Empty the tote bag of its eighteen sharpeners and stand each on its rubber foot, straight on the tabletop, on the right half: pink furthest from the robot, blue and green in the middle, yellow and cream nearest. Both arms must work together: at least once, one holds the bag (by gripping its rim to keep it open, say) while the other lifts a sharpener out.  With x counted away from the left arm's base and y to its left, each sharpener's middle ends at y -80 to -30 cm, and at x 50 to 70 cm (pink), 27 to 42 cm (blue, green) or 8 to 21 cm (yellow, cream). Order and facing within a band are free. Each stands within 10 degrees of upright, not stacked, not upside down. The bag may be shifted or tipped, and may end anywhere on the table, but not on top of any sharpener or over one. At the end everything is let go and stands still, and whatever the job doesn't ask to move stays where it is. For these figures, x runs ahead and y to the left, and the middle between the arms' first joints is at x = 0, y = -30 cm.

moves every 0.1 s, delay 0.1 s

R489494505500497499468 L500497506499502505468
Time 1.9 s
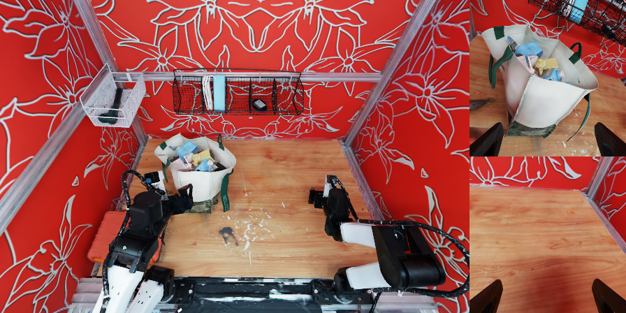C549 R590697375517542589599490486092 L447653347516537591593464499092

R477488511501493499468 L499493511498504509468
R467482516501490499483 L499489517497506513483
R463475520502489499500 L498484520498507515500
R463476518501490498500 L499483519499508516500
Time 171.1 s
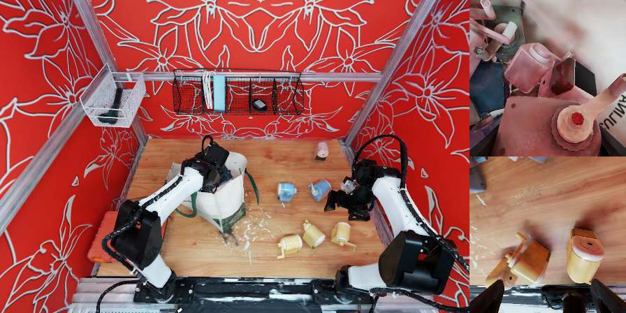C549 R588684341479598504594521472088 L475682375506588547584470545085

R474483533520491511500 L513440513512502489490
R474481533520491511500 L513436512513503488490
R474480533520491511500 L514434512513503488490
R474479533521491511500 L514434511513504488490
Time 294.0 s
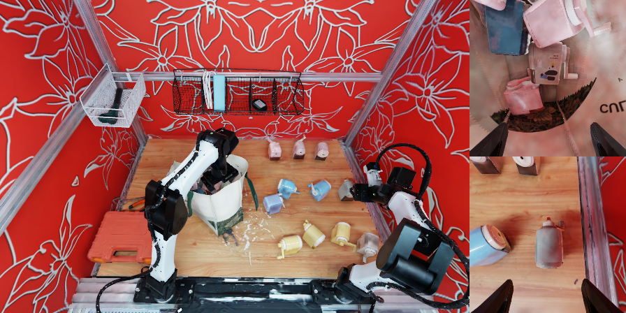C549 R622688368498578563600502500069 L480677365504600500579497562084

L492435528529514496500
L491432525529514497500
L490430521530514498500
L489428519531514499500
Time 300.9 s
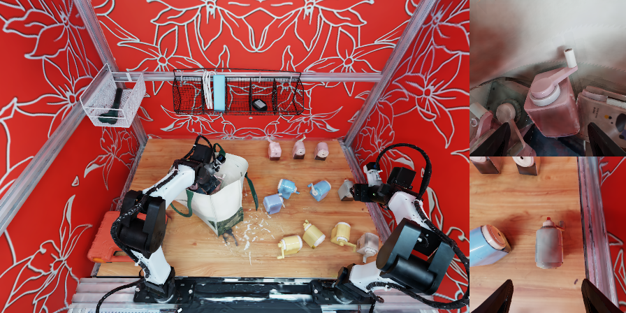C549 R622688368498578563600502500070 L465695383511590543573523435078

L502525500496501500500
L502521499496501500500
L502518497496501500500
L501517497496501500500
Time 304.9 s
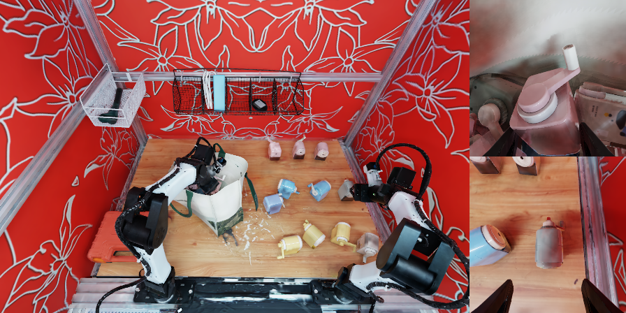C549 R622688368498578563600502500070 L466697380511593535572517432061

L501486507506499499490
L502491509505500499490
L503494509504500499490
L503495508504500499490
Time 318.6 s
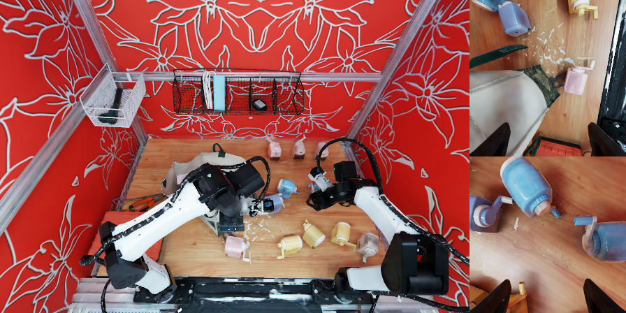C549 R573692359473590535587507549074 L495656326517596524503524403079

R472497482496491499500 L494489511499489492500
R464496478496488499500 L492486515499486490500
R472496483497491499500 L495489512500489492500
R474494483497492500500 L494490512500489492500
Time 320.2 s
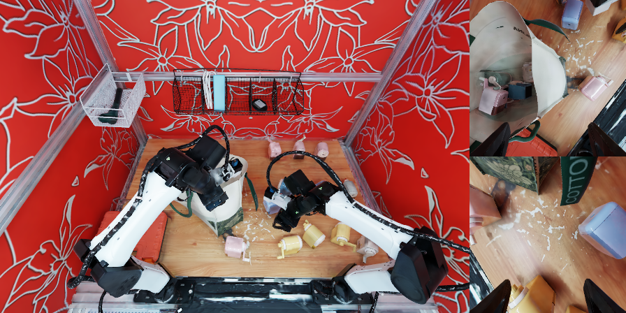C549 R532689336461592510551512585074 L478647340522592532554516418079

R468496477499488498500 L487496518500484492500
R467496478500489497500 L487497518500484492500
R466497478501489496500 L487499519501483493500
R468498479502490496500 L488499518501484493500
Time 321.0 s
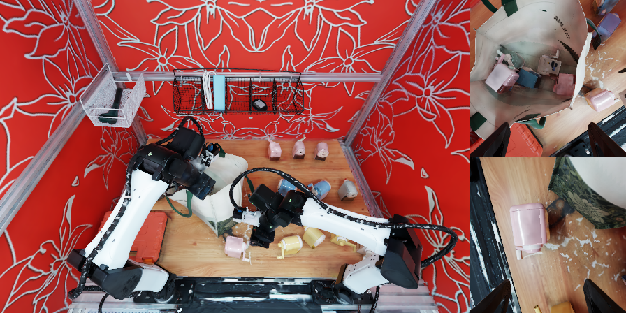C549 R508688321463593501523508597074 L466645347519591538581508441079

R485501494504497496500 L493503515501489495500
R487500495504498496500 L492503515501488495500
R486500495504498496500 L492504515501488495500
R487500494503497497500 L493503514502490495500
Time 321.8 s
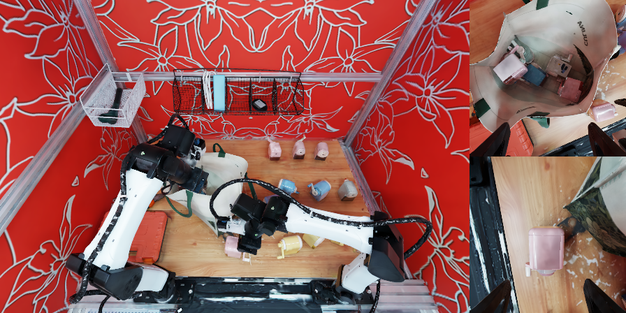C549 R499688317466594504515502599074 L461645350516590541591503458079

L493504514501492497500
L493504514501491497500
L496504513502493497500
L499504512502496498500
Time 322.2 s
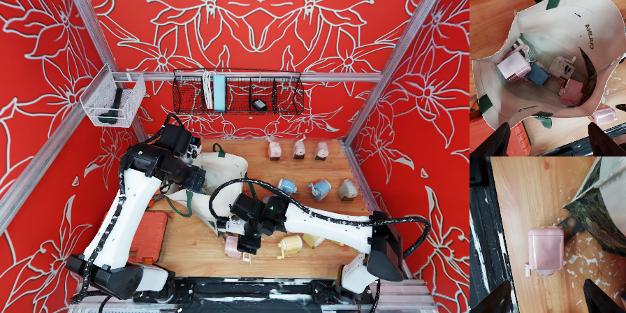C549 R499688317467594504515501599074 L458645351514590542594501465079

L500504511502498498500
L500503510
L501503510
L502503510
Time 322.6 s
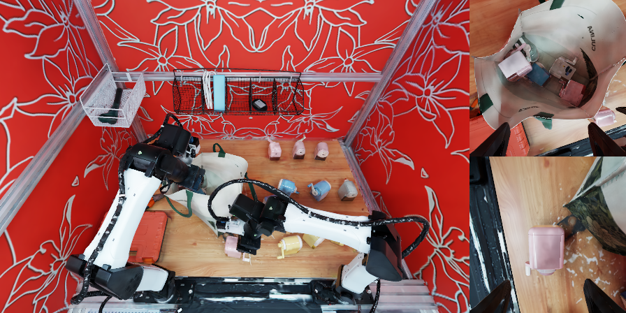C549 R499688317468595504515501599074 L458645351514590542594501467079

L502502509
L501501507
L501501504
L501502502
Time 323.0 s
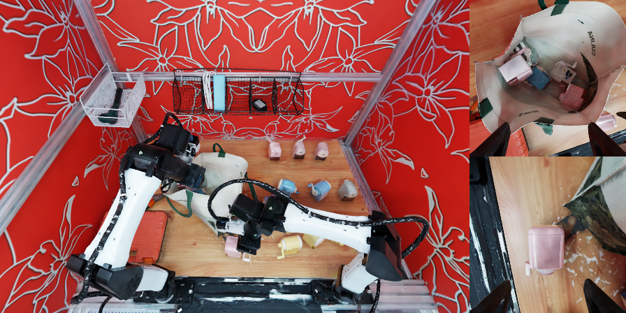C549 R499688317468595504516501599074 L458645353515588544595500468079

L500502501
L500502500
L500502500
L500502500
hold
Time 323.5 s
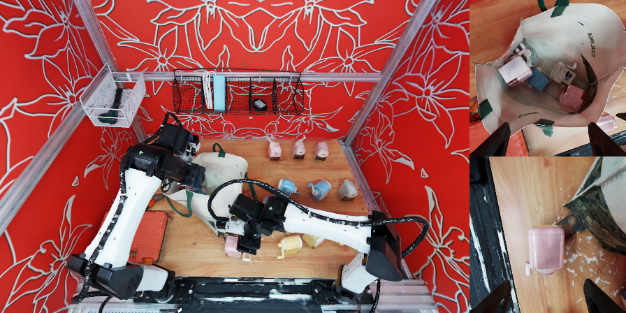C549 R499688317468595504515501599074 L458645354515588544595500468079

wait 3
R497507500
R494514500500501501500
R491524500
R491532500
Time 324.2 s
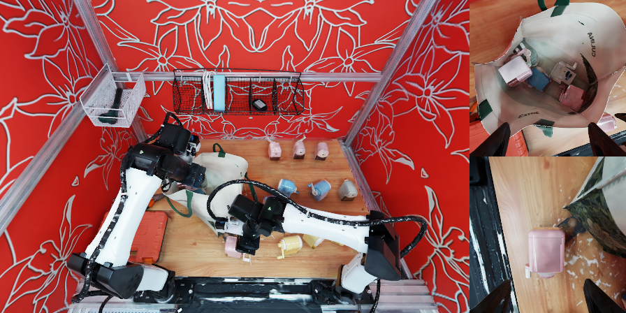C549 R498689317468594504515501599074 L458646354515589544595500468079

R492536500
R492532501
R493523502
R494518502
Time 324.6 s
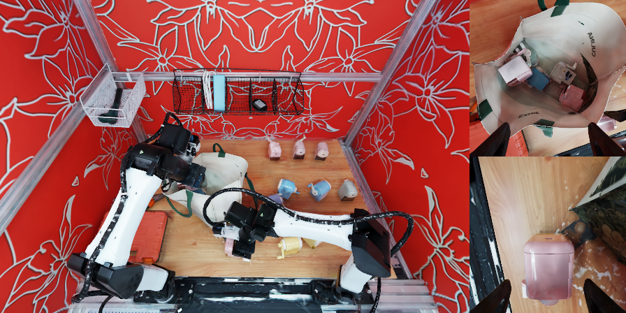C549 R495699317469595503516502599074 L458646354515589544595500468079

R496516502
R497517501
R499517501
R501514500
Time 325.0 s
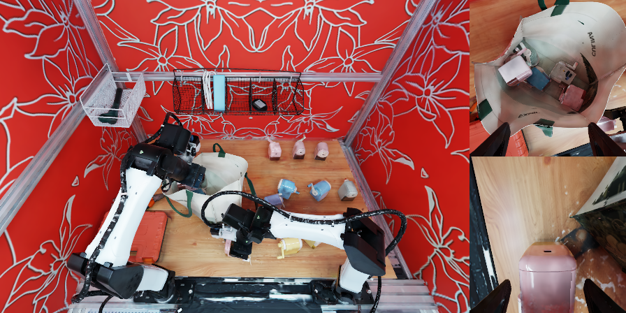C549 R493702317467594504516501599074 L458646354515589544595500468079

R502514500
R502514500
R502516499
R503515499
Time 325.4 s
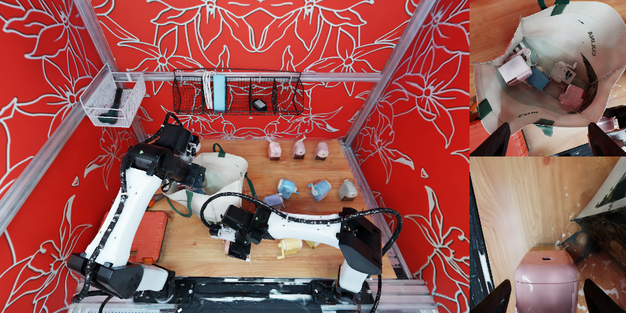C549 R492704318466594504516501599074 L458646354515589544595500468079

R503512499
R504509499
R504508499
R505508499
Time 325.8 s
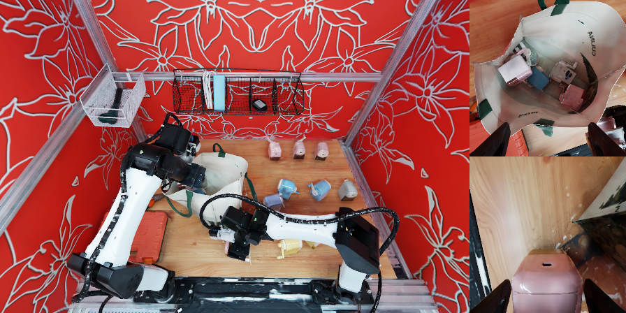C549 R491706318466594504516501599074 L458646354515589544595500468079

R505508499
R505507499
R503504500
hold
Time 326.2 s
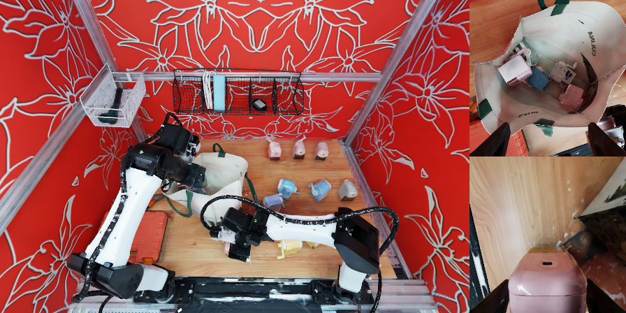C549 R492707317467594504516501599074 L458646354515589544595500468079

hold
hold
hold
R500500500499500500460
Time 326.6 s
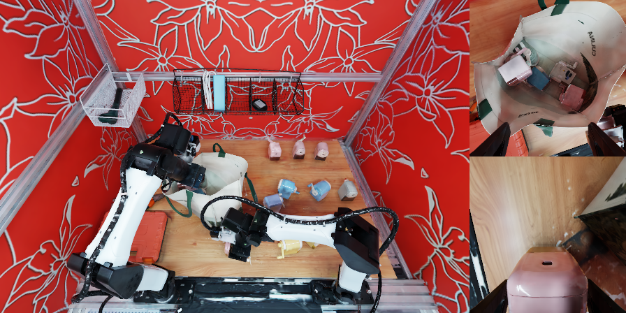C549 R492708317467594504516501599074 L458646354515589544595500468079

R500500500499500500460
R500500500500500500460
R500500500500500500460
R500500500499500500460
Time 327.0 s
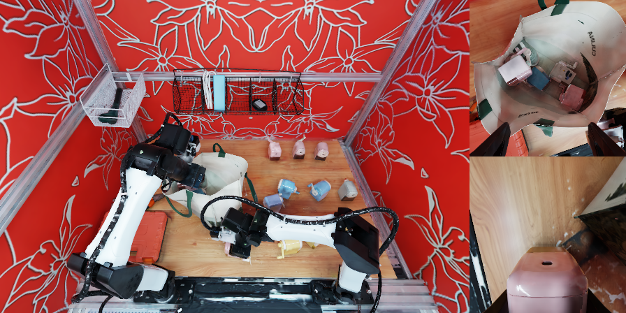C549 R492708317467594504516501599055 L458646354515589544595500468079

R500500500499500500460
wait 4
R502491499
R504483499
R509471497499500499490
R513458496499501499490
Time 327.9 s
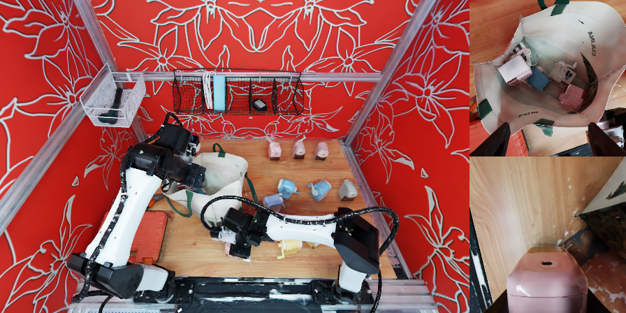C549 R493708317469595504516502599055 L458646354515589544595500468079

R523445496499504498490
R530436496499506498490
R541434504498511498490
R550438510498515496490
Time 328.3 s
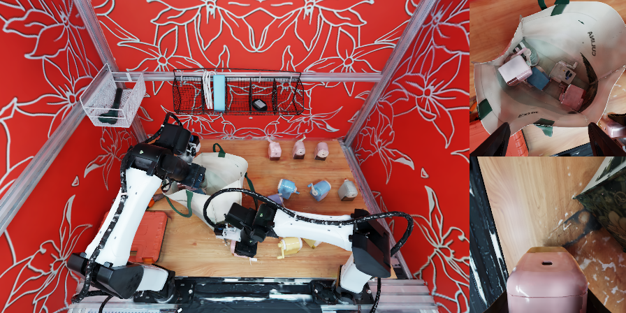C549 R499696315474597502519503598055 L458646354515589544595500468079

R555445522498519495490
R554449529498521496490
R547458533499521497490
R541465533501519499490
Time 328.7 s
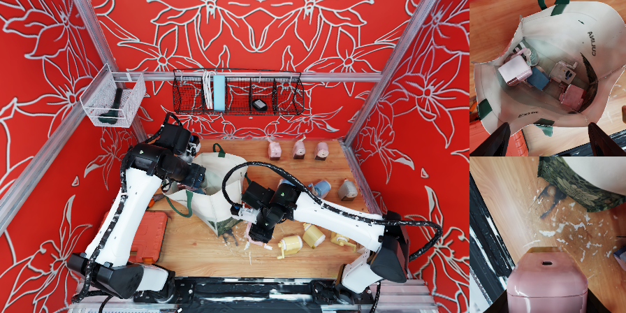C549 R514682324479598503538505592055 L458646354515589544595500468079

R535470530502516500490
R531472532503515501490
R529473534504516502490
R527475537505516502490
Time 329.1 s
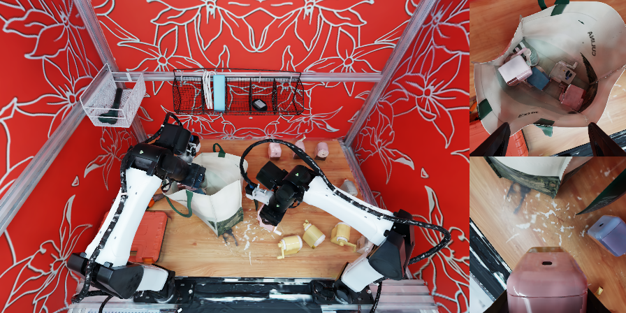C549 R524676335481598506555506583055 L458646354515589544595500468079

R527480537505515501490
R526483538505515501490
R526486540505515500490
R519488529505511500490
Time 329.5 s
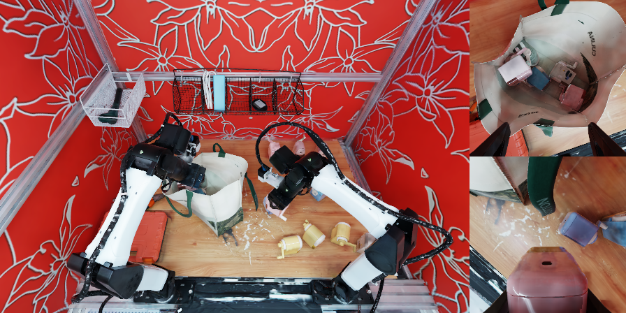C549 R532672347480597511569505572055 L458646354515589544595500468079

R520489530505511500490
R522489531505511500490
R526488539506514501490
R522488532506511500490
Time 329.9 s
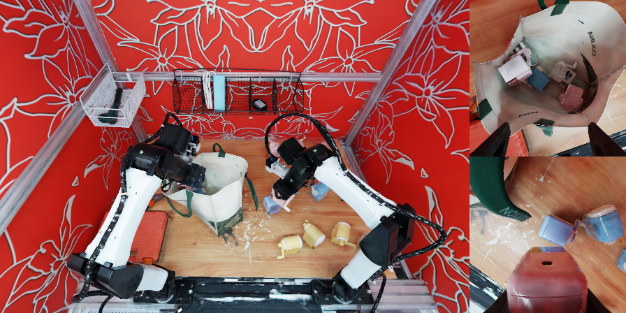C549 R538672356483597514577505564055 L458646354515589544595500468079

R522489531506511500490
R522489534506511500490
R526490540507513500490
R524491533506511500490
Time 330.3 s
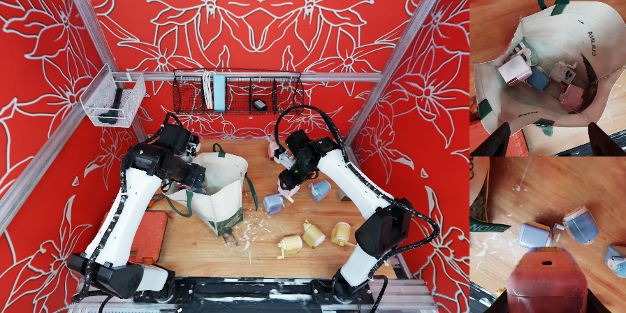C549 R545671366484597517584504554055 L458646354515589544595500468079

R524492532506511500490
R524492533507511500490
R529492539507513500490
R525492532507511500490
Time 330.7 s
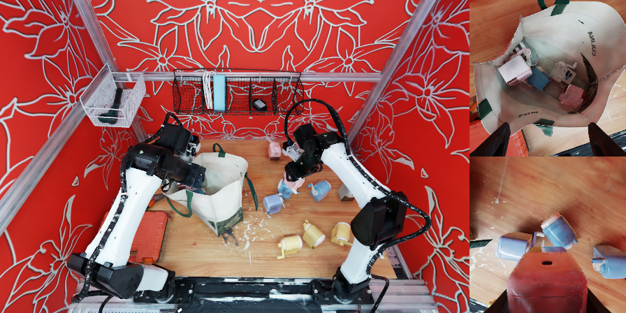C549 R553673375487597520590503544055 L458646354515589544595500468079

R525493532507511499490
R526494533507512499490
R530495538507513499490
R527495533507511499490
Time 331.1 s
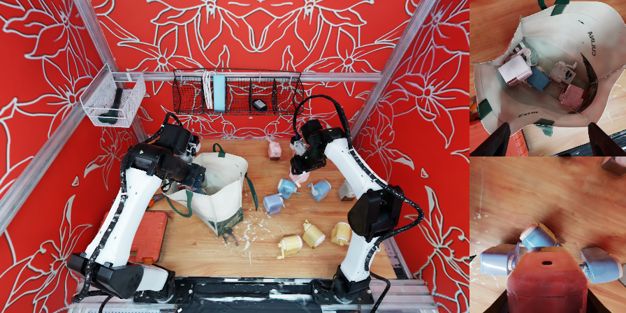C549 R560675383489597522594503533055 L458646354515589544595500468079

R528496531507511499490
R528497531507512499490
R531498537507513499490
R527497531507511498490
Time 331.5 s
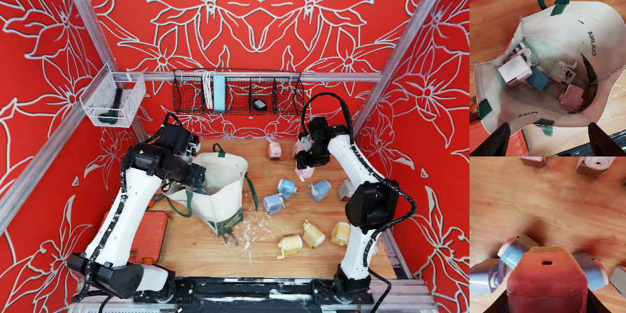C549 R568678391492597524597503522055 L458646354515589544595500468079

R528499530506511498490
R528500529506512498490
R531502535506513498490
R527500527506511498490
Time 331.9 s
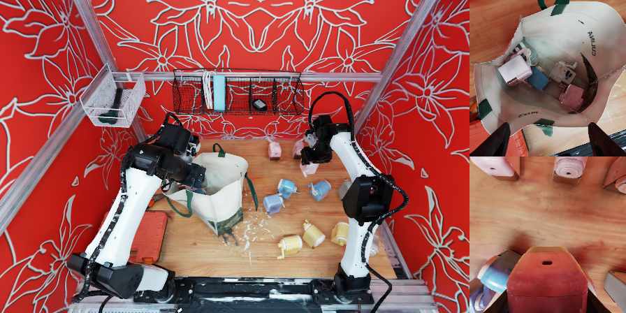C549 R576682399495597525599503511055 L458646354515589544595500468079

R528503526505511498490
R527505526505512498490
R529507531506513498490
R530512530505514498490
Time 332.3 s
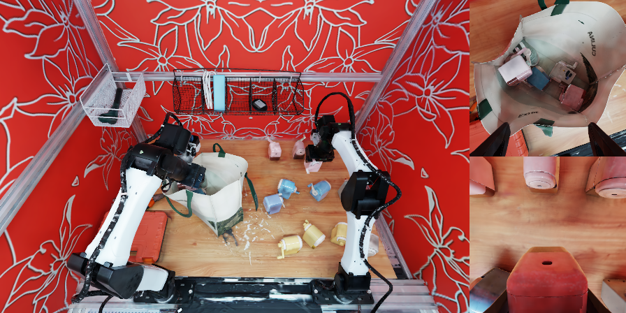C549 R583687406497597526600503501055 L458646354515589544595500468079

R528511527505513497490
R524507524505511497490
R520502522505509497490
R516496518506507497490
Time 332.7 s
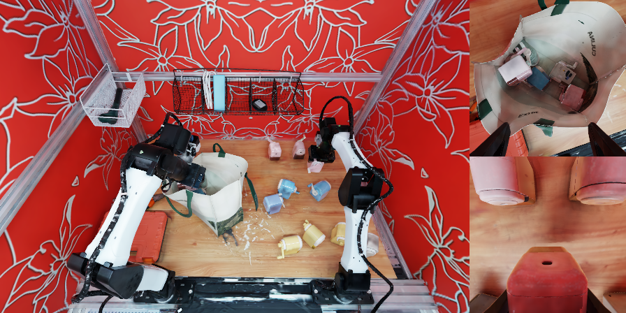C549 R589696412500597524599502490055 L458646354515589544595500468079

R514495515505506497490
R513495512505506498490
R513496512505506498490
R513497511504506497490
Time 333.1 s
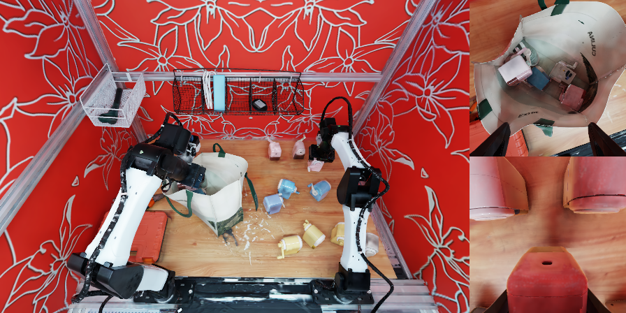C549 R591698415501597525599502485055 L458646354515589544595500468079

R513496512504505497490
R513496512504505497490
R513496511504505497490
R512493508504504497490
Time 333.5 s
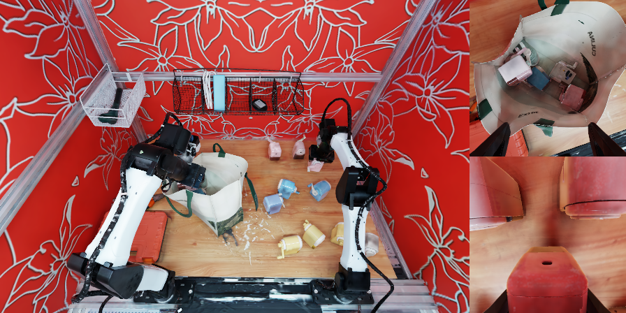C549 R592701417502597525598502482055 L458646354515589544595500468079

R511491508504503497490
R510489508504502497490
R509489508504502497490
R509490505504502497490
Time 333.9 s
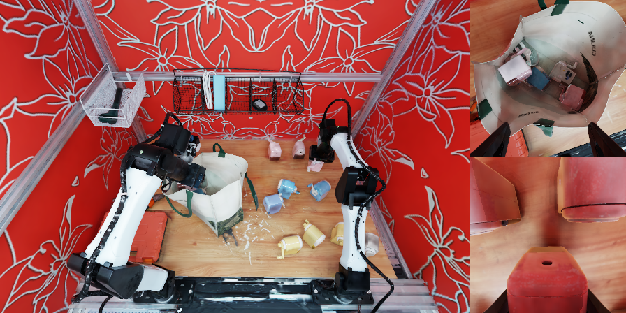C549 R593701418503597525598502481055 L458646354515589544595500468079

R509490504503502497490
R508491503503502497490
R506491503503501498490
R503491503
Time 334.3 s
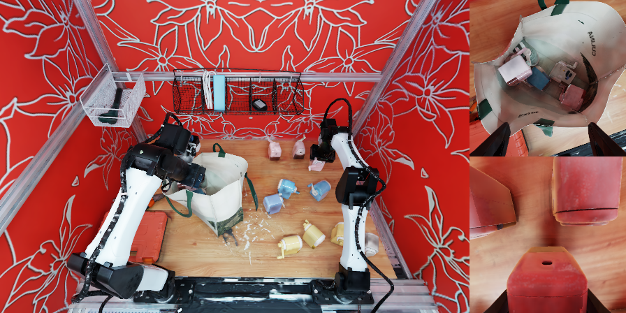C549 R595701418505597526598501479055 L458646354515589544595500468079

R501492503
R500492503
R499492502
R499492502
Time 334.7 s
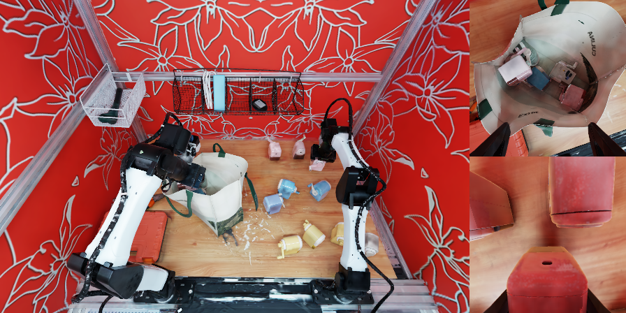C549 R595701418506596526598500479055 L458646354515589544595500468079

R499493501
R499493501
R499493501
R499494500
R499495500
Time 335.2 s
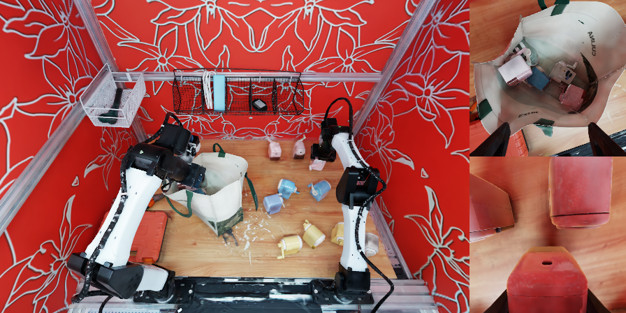C549 R595700419506596527598500479055 L458646354515589544595500468079

R499498500
hold
R499503500
R499503500
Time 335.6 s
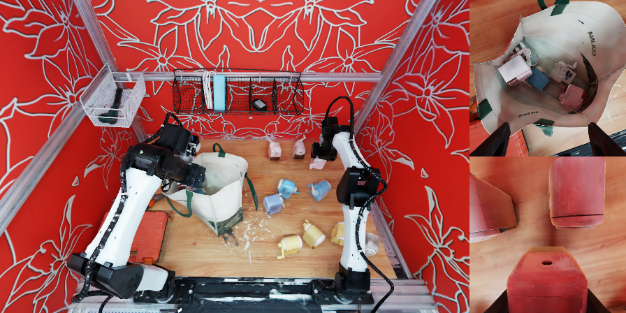C549 R595698419506596529598500479055 L458646354515589544595500468079

R499503500
R499503499
R500504499
R500504499
R500507499
R500510498
R500515497
R500518495
R500516496
R500511499
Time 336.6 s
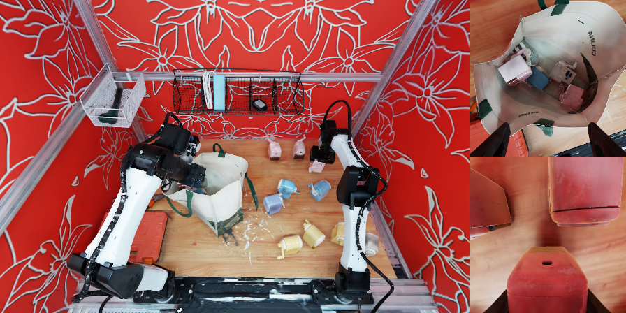C549 R595704417506596526598500479055 L458646354515589544595500468079

R501507501
R501506501
R501504500
R501503500
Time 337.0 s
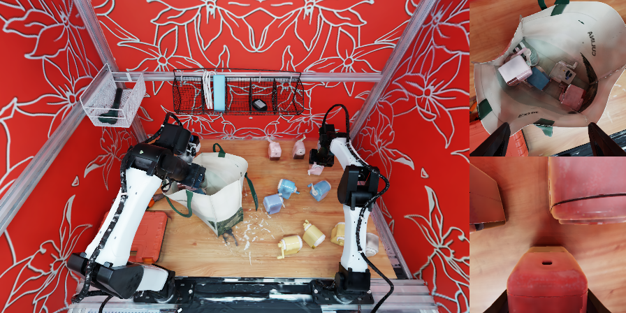C549 R595708417506596527598500479055 L458646354515589544595500468079

R501502500501500500520
R501502499500500500520
R501502498500500500518
R500502496
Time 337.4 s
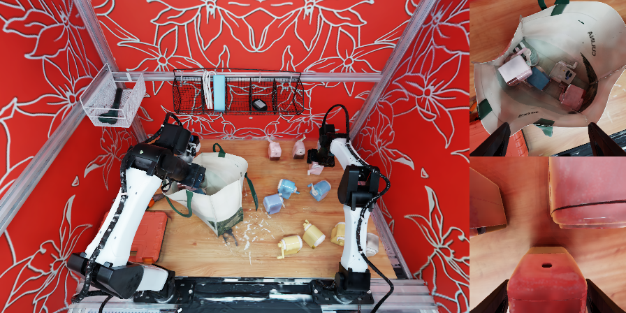C549 R595708418506596529598501479073 L458646354515589544595500468079

R500502496
R500503495
R500499494
R500495493
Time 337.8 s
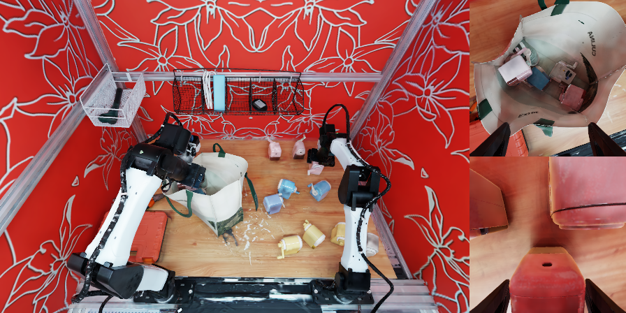C549 R595707418506595529598501479073 L458646354515589544595500468079

R500482492
R499472491
R499462490
R498454490
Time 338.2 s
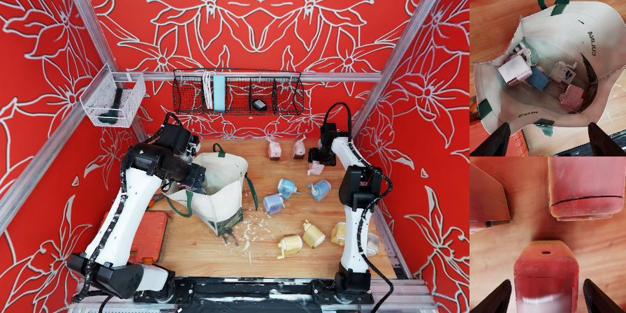C549 R595703417506596529598501479073 L458646354515589544595500468079

R498457489
R498464487
R498481488496500500500
R498494488495500500500
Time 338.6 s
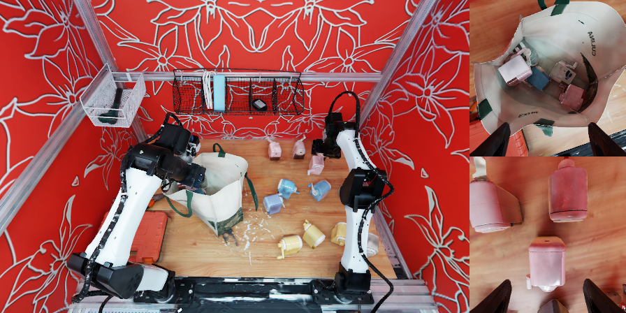C549 R595689416506595532598501479073 L458646354515589544595500468079

R498501491495500500500
R498502494497500500500
R498501497
R499501498
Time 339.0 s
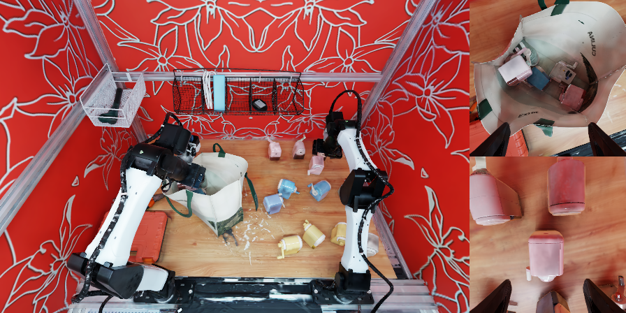C549 R595688414506595529598501479073 L458646354515589544595500468079

R500501498
hold
hold
hold
